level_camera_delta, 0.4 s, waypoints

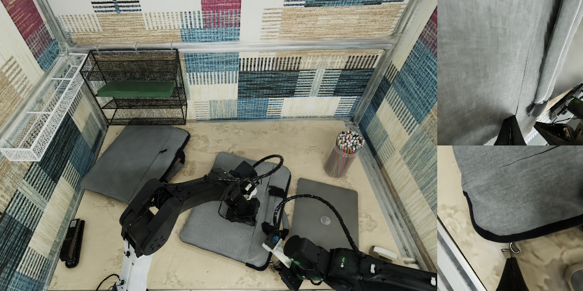R 155 845 227, -47 85 24, 62 12 77, 0. L 94 831 362, 49 85 -20, 83 -52 -19, 0. Camera 876, -2 77 64, 100 3 0

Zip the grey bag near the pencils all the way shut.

R508499520512507495500 L499506504502499502500
